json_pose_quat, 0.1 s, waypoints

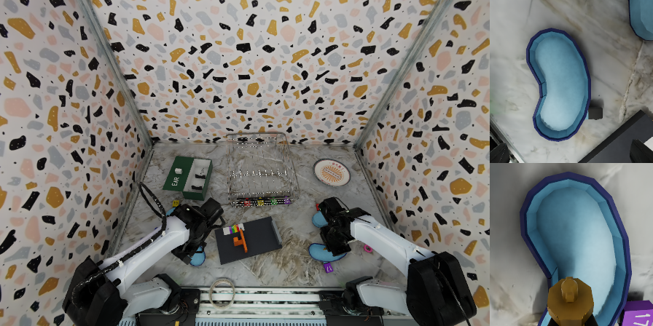R 173 -266 43, 1 -9 -100, -97 -25 1, 13. L 160 241 105, 13 21 -97, 88 -47 1, 91. Camera -110 67 870, 64 -1 -77, 1 -100 2
{"right": {"position": [0.173, -0.266, 0.043], "rotation": [0.031, 0.790, -0.611, 0.030], "gripper": 0.013}, "left": {"position": [0.160, 0.241, 0.105], "rotation": [0.058, -0.852, -0.509, -0.109], "gripper": 0.091}}

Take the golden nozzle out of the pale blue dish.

{"right": {"position": [0.202, -0.276, 0.071], "rotation": [0.025, 0.790, -0.612, 0.035], "gripper": 0.000}, "left": {"position": [0.159, 0.241, 0.104], "rotation": [0.062, -0.852, -0.509, -0.110], "gripper": 0.092}}
